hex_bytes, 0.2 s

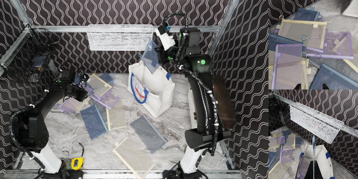R 104 410 566, -50 35 79, 81 -14 57, 2. L -308 742 556, 17 87 46, 85 10 -51, 40. Camera 885, 0 78 63, 100 0 0

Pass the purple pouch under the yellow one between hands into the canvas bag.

800800800800800800FFF7DA7708347F27807E4933
